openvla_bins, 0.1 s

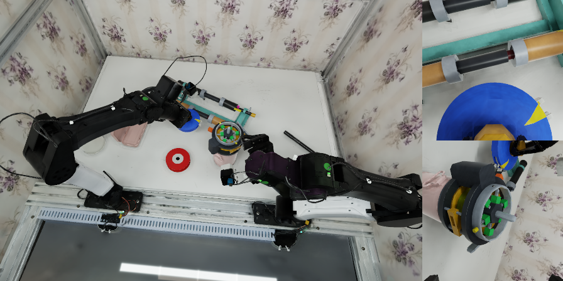R 102 28 646, -37 -36 86, -23 -86 -46, 76. L -94 -94 846, 40 2 92, 74 59 -33, 30. Camera 839, 2 -50 -87

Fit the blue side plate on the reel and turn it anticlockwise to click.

128 128 128 128 128 128 232 132 125 111 128 132 136 54
